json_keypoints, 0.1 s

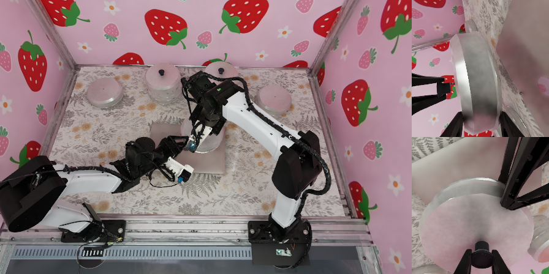R 305 -50 177, 22 18 -96, 42 87 27, 23. L 271 15 133, 65 -69 -31, -2 39 -92, 42. Camera -144 -49 891, 50 -1 -87, 0 -100 2
{"right": {"points": [278.0, -71.7, 291.7, 295.9, -68.3, 171.2, 313.9, -30.8, 182.6]}, "left": {"points": [192.5, 98.5, 170.4, 270.2, 27.6, 104.8, 271.4, 3.3, 161.9]}}

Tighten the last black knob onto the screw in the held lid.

{"right": {"points": [278.4, -74.3, 286.3, 296.1, -68.6, 166.4, 311.2, -36.9, 175.6]}, "left": {"points": [188.5, 101.4, 163.3, 266.1, 30.6, 100.0, 268.0, 9.7, 146.0]}}
